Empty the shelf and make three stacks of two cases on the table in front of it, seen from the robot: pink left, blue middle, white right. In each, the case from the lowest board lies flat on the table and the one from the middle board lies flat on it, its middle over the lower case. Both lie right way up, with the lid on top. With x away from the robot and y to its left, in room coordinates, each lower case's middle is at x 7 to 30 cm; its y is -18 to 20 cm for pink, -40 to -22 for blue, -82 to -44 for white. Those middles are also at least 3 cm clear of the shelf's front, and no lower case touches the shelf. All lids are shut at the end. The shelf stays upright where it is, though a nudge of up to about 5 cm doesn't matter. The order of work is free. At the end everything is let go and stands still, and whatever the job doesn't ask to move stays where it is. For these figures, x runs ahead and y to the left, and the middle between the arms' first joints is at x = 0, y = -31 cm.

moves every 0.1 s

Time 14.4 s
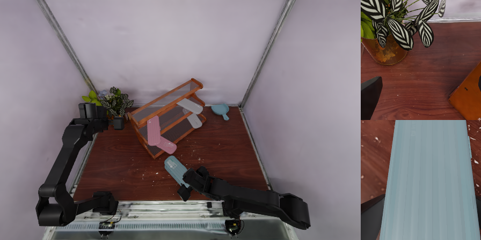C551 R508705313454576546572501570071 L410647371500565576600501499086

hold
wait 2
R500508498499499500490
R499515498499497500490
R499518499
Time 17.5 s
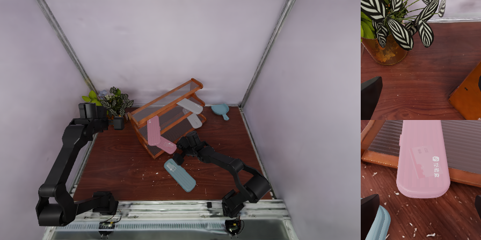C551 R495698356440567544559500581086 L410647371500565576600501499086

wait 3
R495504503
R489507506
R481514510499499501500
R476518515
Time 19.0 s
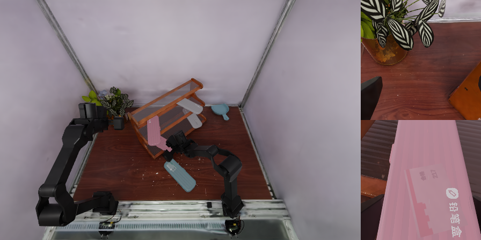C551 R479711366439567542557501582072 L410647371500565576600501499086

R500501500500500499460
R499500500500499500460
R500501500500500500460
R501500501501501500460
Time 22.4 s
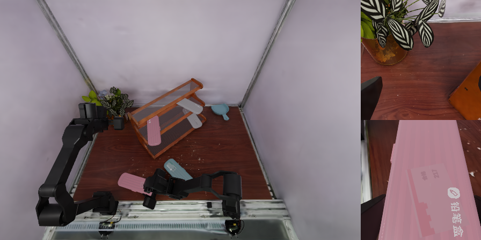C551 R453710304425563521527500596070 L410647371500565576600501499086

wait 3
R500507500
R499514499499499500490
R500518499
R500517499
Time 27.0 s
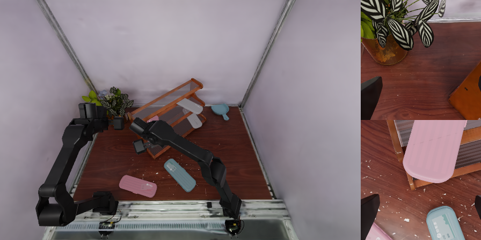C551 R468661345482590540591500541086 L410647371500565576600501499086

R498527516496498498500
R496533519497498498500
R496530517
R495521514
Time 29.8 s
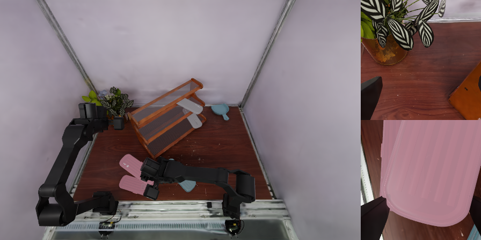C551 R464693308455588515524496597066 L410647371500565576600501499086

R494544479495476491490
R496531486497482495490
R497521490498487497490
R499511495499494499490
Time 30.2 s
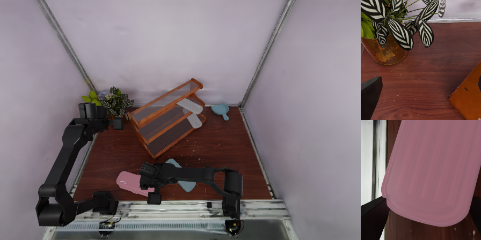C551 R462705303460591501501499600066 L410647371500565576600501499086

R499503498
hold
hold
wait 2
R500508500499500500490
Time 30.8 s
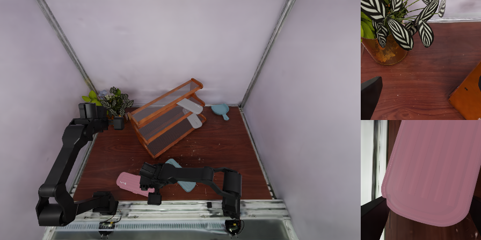C551 R462706302459591500500500600066 L410647371500565576600501499086

R501515500498501500490
R501517499
R500516500
R499510500500500500521
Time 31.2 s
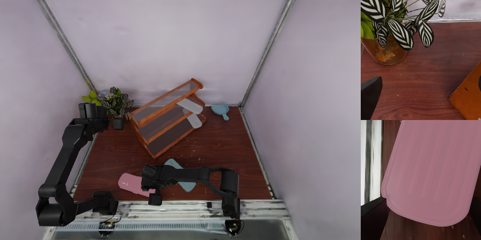C551 R462712303459591500501501600066 L410647371500565576600501499086

R499503500500500500521
R499499500500500500521
hold
hold
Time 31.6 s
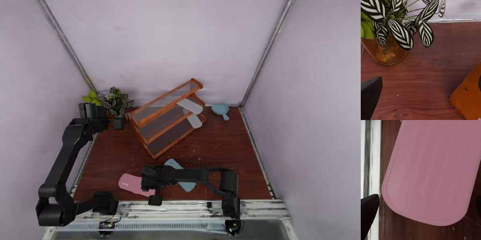C551 R462712303459591499501501600086 L410647371500565576600501499086

hold
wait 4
R504494499
R507486499
R512479505500502501500
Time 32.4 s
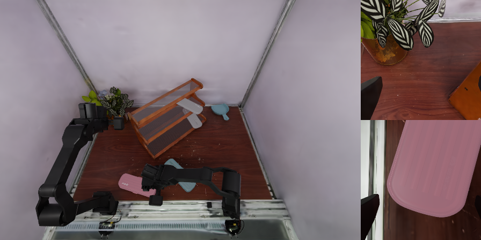C551 R464709302460591500502501600086 L410647371500565576600501499086

R515478509500503501500
R523483523501509504500
R529489535502514506500
R535495547503519508500
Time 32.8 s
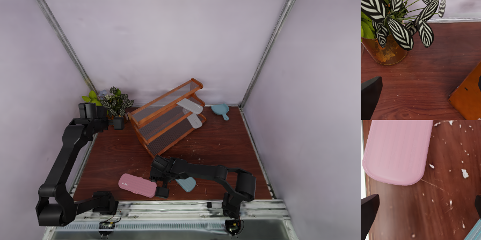C551 R473702313454589507515500599086 L410647371500565576600501499086

R537496552503521509500
R538497555503522510500
R538497555503521510500
R539499555504520509500
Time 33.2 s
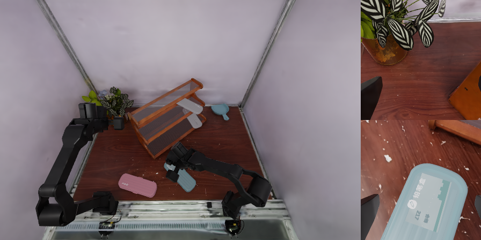C551 R489701334448581526544499590086 L410647371500565576600501499086

R539498554505519509500
R540499554506519508500
R540499553506518507500
R540500553505517507500
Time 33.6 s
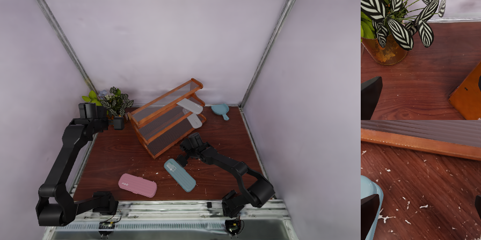C551 R505701356449573546566499575086 L410647371500565576600501499086

R541500553505516506500
R541500552506515506500
R542498553506516505500
R541499551506515505500
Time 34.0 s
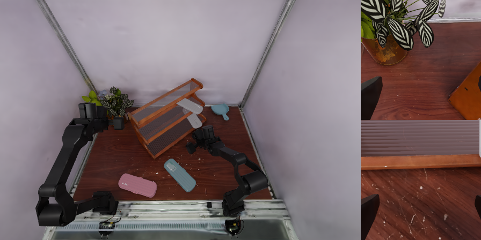C551 R522701377456565562581499559086 L410647371500565576600501499086

R541498551506515505500
R537499545506513504500
R533498540505511504500
R523498528504507503500
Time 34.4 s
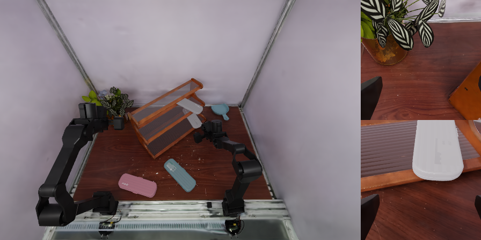C551 R536701394464558573590500544086 L410647371500565576600501499086

R516499519503505502500
R507500509
R503500504
hold
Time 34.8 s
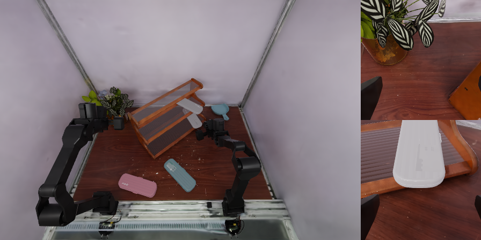C551 R539701397466556576591500541086 L410647371500565576600501499086

hold
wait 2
R494504506
R489508513
R483514523
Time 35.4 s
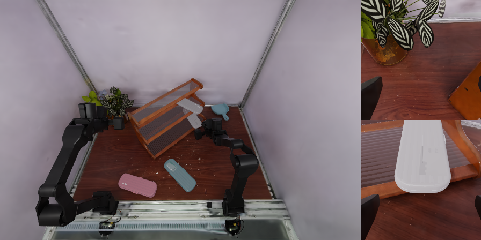C551 R536703401465556575591500542086 L410647371500565576600501499086

R479518530
R482515528
R488509523
R492506518
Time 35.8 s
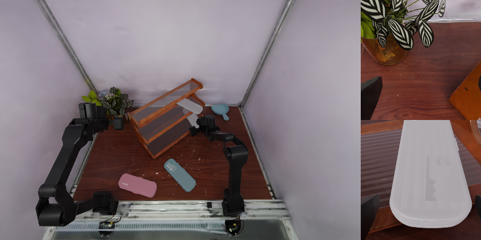C551 R530709411465556575591500542086 L410647371500565576600501499086

R494507516
R496505509499500500460
R499502503499500500460
R501500501500500500460
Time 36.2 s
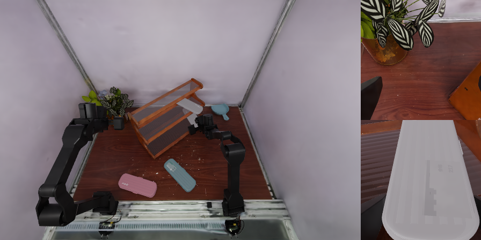C551 R528711414466557575591500542071 L410647371500565576600501499086

R500500500500500500460
R500500500500500500460
R499500500500500500460
R501500500
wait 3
R500496494500499500490
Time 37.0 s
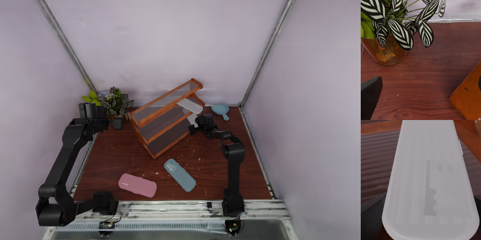C551 R529710414466557575591500541070 L410647371500565576600501499086

R502492487499498500490
R500488475498496500490
R498485465498494500490
R502484450497493499490
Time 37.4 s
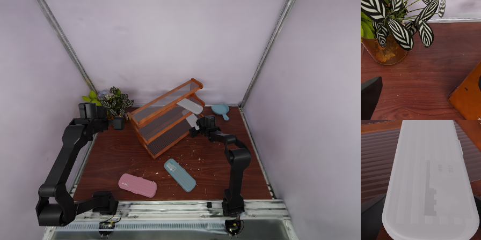C551 R529705403461559571589502546070 L410647371500565576600501499086

R505484440495492497490
R510486434493493495490
R511487433493493495490
R512489432493493494490
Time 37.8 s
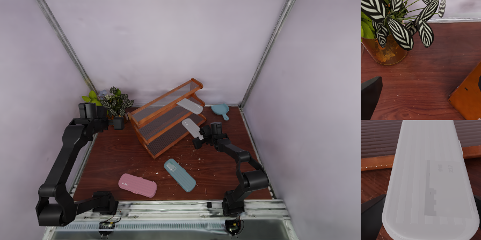C551 R532699377458567562584502555070 L410647371500565576600501499086

R512489432493493494490
R513489432492494493490
R513491431491494493490
R513492431490493492490
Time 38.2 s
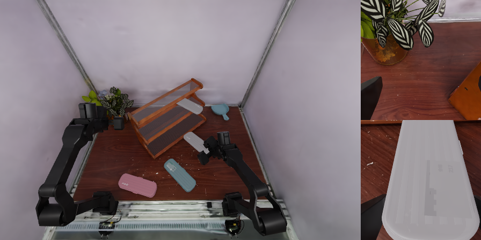C551 R537694349460577550578501562070 L410647371500565576600501499086

R514491432490493491490
R513492438491494492490
R512493446493495493490
R508494462496496495490
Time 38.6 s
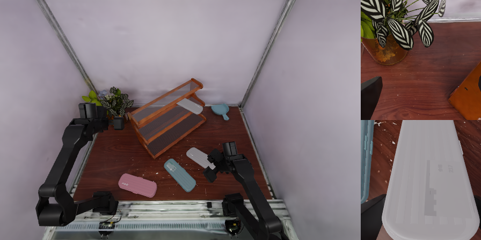C551 R541691326465586537573501568070 L410647371500565576600501499086

R506496473497497496490
R503498487
R501499496
hold
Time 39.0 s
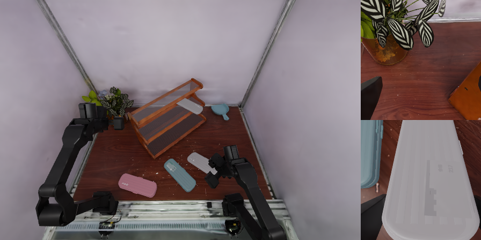C551 R542690320466588535572500569070 L410647371500565576600501499086

hold
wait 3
R500507499502499498490
R499514498504498496490
R501521497503499497490
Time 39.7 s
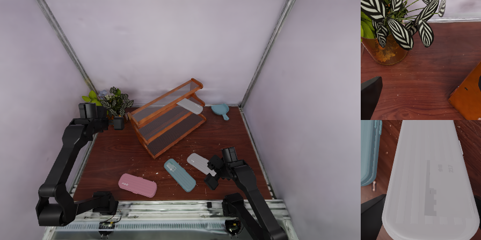C551 R542693320468587537571496571070 L410647371500565576600501499086

R503524497
R505525495
R507524493
R507526493
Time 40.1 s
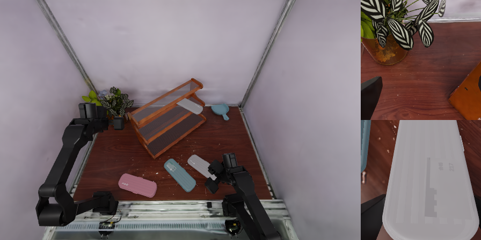C551 R544702318469587538571495570070 L410647371500565576600501499086

R505526494
R503526495
R503526496
R502524498
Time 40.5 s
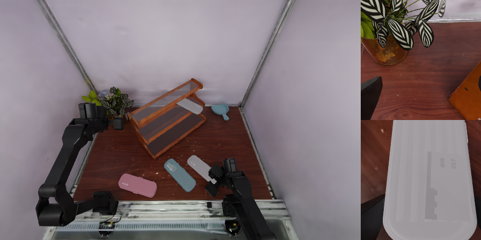C551 R546712317469587538571494570070 L410647371500565576600501499086

R501521498
R501512499499500500517
R500506499499500500517
R500502499499500499516
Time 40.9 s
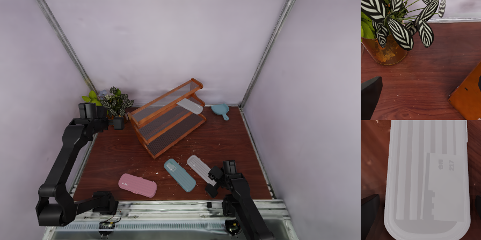C551 R546716317469587539571494570087 L410647371500565576600501499086

hold
hold
hold
hold
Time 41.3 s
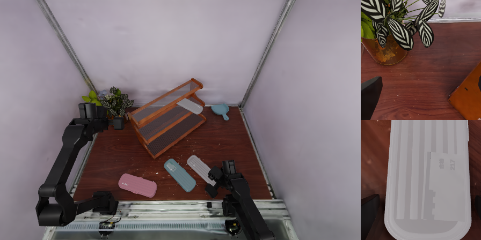C551 R546716317469587539571494570085 L410647371500565576600501499086

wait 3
R503494498
R505488496
R505482497500501501500
R504477499500502502500
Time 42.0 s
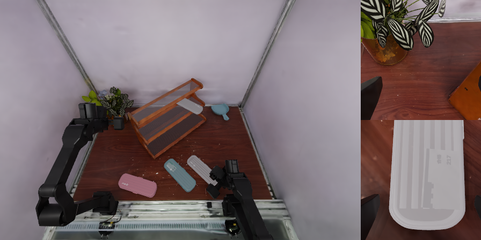C551 R547712315469588537572496570085 L410647371500565576600501499086

R501473514500503502500
R498471526500503502500
R496469543501502502500
R495469553501502502500
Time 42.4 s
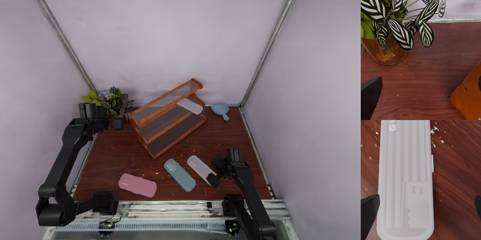C551 R547700328468587539574497567085 L410647371500565576600501499086

R494469560501502502500
R493469560
R494469560501502502500
R493469561502502503500
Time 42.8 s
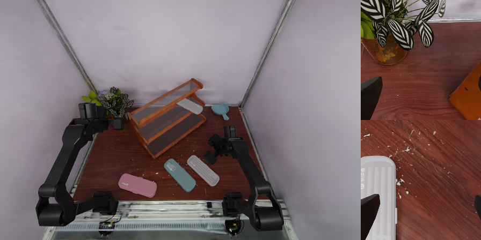C551 R545688352467585540576499566085 L410647371500565576600501499086

R493469561502502503500
R493470561502502503500
R492470560502501503500
R493469560503501503500
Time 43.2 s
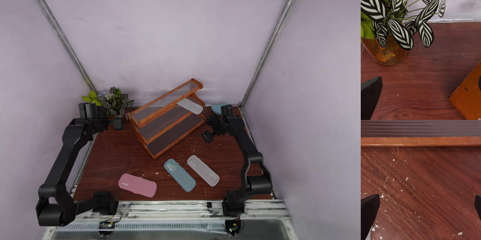C551 R542676376465583543577500564085 L410647371500565576600501499086

R493469560504502503500
R492470560504502504500
R493473554504502504500
R494476547504501503500
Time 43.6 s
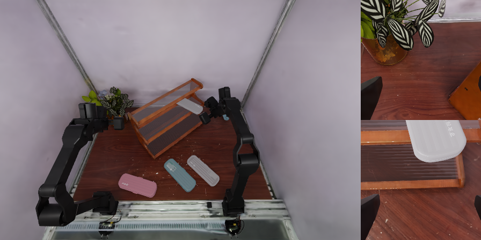C551 R540666399462579548579500562085 L410647371500565576600501499086

R495484533504501502500
R496488523503501502500
R497495511
R499497504
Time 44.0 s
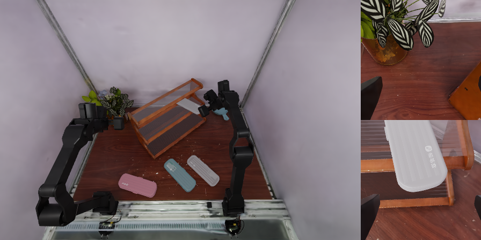C551 R539662407461577551579500561085 L410647371500565576600501499086

hold
hold
R495507505500498500500
R490514509500496500500
R483524515500493500500
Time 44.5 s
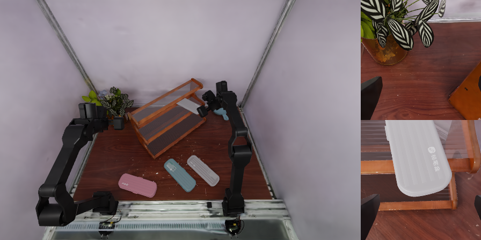C551 R536666410459577549578501563085 L410647371500565576600501499086

R480528519500493500500
R481523518500495500500
R486518514
R488513512
